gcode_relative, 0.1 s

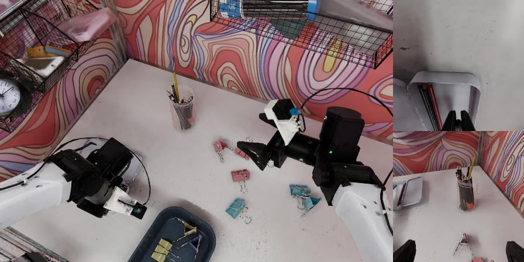R 476 -8 215, 22 92 -32, 97 -24 -2, 94. L 222 288 56, 6 15 -99, -100 -1 -6, 5. Camera 135 -10 722, 48 21 -85, 40 -92 0

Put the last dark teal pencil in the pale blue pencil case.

T2 G91 G1 X-0.2 Y0.0 Z-1.8 A0.0 B0.0 C0.0 S0.0
